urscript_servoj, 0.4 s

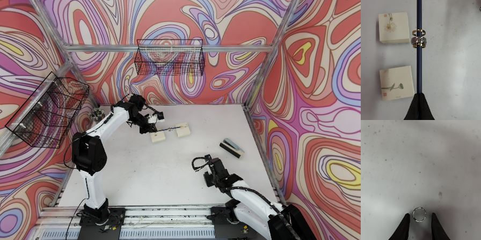R joints 28 54 13 -18 4 7, 195 -218 14, 48 17 -86, 33 -94 0, 30. L joints -20 116 104 -63 29 58, 397 81 157, 7 -53 -85, -99 -15 2, 5. Camera -120 -60 878, 63 0 -77, -1 -100 0
servoj([0.4859, 0.9461, 0.2317, -0.3228, 0.0709, 0.1161]) # right
rq_move(171) # right
servoj([-0.3533, 2.0203, 1.8221, -1.0936, 0.5037, 1.0078]) # left
rq_move(241) # left

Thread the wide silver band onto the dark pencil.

servoj([0.4861, 0.9510, 0.2260, -0.2998, 0.0709, 0.1161]) # right
rq_move(172) # right
rq_move(255) # left
